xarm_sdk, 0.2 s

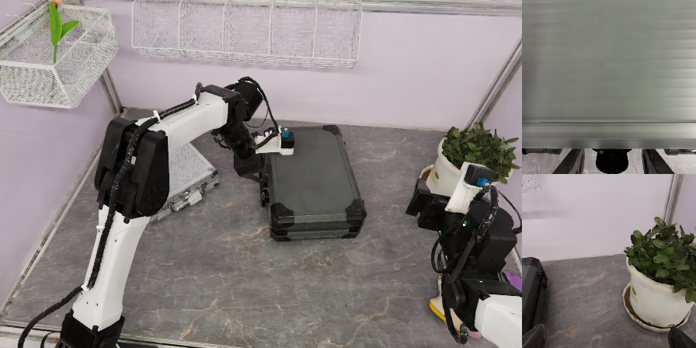R 334 -321 197, 98 -11 -15, -12 -99 -6, 92. L 441 55 86, 5 -40 -91, -99 -14 1, 45. Camera -119 0 721, 66 7 -75, 10 -99 0
right.set_servo_cartesian([333.9, -321.2, 196.8, -159.4, -80.7, -27.3])
right.set_gripper_position(850)
left.set_servo_cartesian([441.1, 55.2, 86.1, 179.6, -23.8, -81.6])
left.set_gripper_position(419)

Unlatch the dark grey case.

left.set_servo_cartesian([441.3, 55.3, 85.9, 179.7, -23.8, -81.6])
left.set_gripper_position(415)
